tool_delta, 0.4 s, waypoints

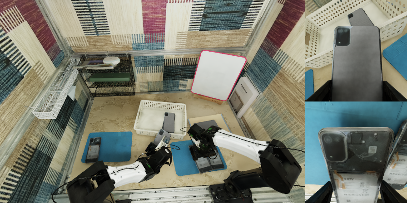R 254 823 286, 3 100 -5, 97 -2 24, 76. L 18 786 332, 14 59 80, 85 33 -40, 76. Camera 879, -2 76 65, 100 2 0

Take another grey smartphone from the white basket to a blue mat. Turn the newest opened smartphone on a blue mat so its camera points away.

R508500524502505513483 L532497483504518499483
